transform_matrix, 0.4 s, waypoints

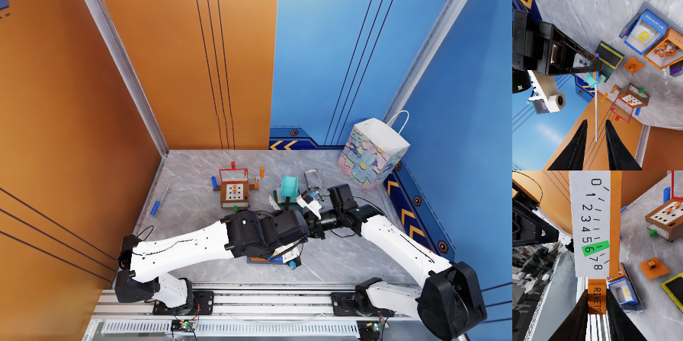R 187 -69 206, -11 93 -36, 82 -12 -56, 22. L 176 -8 292, 66 -27 -70, -25 81 -54, 24. Camera -124 54 879, 64 1 -76, 1 -100 0
right matrix: 0.566 0.818 -0.108 0.187 0.356 -0.123 0.926 -0.069 0.744 -0.562 -0.360 0.206; gripper: 0.022
left matrix: -0.713 -0.247 0.657 0.176 -0.528 0.805 -0.270 -0.008 -0.462 -0.539 -0.704 0.292; gripper: 0.024

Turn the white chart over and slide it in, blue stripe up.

right matrix: 0.564 0.819 -0.108 0.188 0.361 -0.127 0.924 -0.070 0.743 -0.560 -0.367 0.206; gripper: 0.000
left matrix: -0.705 -0.258 0.660 0.188 -0.538 0.802 -0.261 -0.013 -0.462 -0.539 -0.704 0.280
